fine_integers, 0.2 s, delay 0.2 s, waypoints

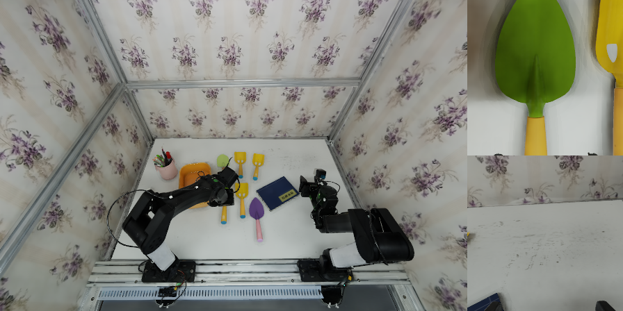R 362 -300 122, 97 -2 -22, -3 -100 -5, 59. L 275 95 71, 26 -11 -96, 3 -99 12, 51. Camera -129 47 877, 64 0 -76, 0 -100 -1
36212,-30022,12189,-24388,845,-19417,5912,27461,9506,7127,29944,648,3935,5071

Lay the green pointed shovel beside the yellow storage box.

36178,-30017,12152,-24422,815,-19421,5982,24990,10090,13993,30166,606,3585,6984
